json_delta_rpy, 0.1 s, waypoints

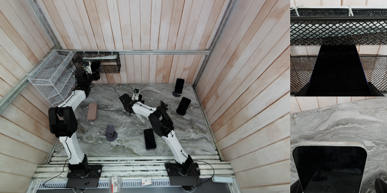R 494 -17 90, 78 -30 -55, -34 -94 2, 93. L 624 316 304, 99 -3 -10, -3 -100 0, 71. Camera -128 -63 888, 64 -1 -77, -2 -100 0

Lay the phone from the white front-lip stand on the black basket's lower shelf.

{"right": {"position": {"x": 9.5, "y": 6.1, "z": -4.0}, "rotation": {"roll": 1.6, "pitch": -0.4, "yaw": 0.9}}, "left": {"position": {"x": 14.1, "y": 1.7, "z": -41.0}, "rotation": {"roll": 0.1, "pitch": 4.0, "yaw": 0.5}, "grip": 0.32}}
